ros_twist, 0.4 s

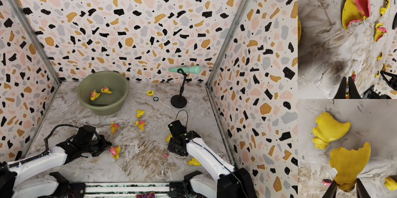R 184 -252 51, 23 -2 -97, -34 -94 -7, 30. L 209 109 58, 38 -58 -72, 34 -63 70, 4. Camera -161 -72 876, 65 -4 -76, -2 -100 3

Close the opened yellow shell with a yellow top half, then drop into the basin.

right_twist: {linear: {x: 0.057, y: 0.248, z: 0.064}, angular: {x: 0.46, y: -0.08, z: 0.78}}
right_gripper: {position: 0.000}
left_twist: {linear: {x: 0.123, y: -0.236, z: -0.034}, angular: {x: 0.04, y: 0.04, z: -0.34}}
left_gripper: {position: 0.000}
